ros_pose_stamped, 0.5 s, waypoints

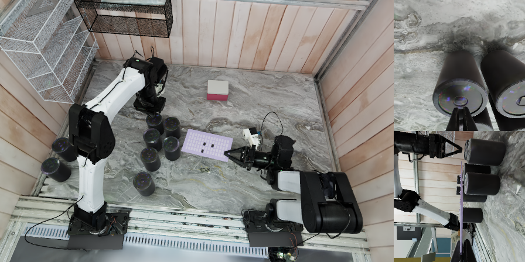R 210 -146 124, 25 96 -9, 7 -11 -99, 1. L 378 129 118, -2 1 -100, -30 -96 0, 5. Camera -120 -24 871, 49 -2 -87, -2 -100 1
right_pose: {position: {x: 0.2097, y: -0.1461, z: 0.1238}, orientation: {x: -0.734, y: 0.060, z: -0.118, w: 0.666}}
right_gripper: {position: 0.0007}
left_pose: {position: {x: 0.3775, y: 0.1289, z: 0.1176}, orientation: {x: -0.989, y: 0.150, z: 0.009, w: 0.002}}
left_gripper: {position: 0.0050}

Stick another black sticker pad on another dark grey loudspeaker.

right_pose: {position: {x: 0.2095, y: -0.1461, z: 0.1236}, orientation: {x: -0.735, y: 0.060, z: -0.118, w: 0.666}}
right_gripper: {position: 0.0000}
left_pose: {position: {x: 0.3782, y: 0.1286, z: 0.1095}, orientation: {x: -0.989, y: 0.149, z: 0.009, w: 0.002}}
left_gripper: {position: 0.0000}
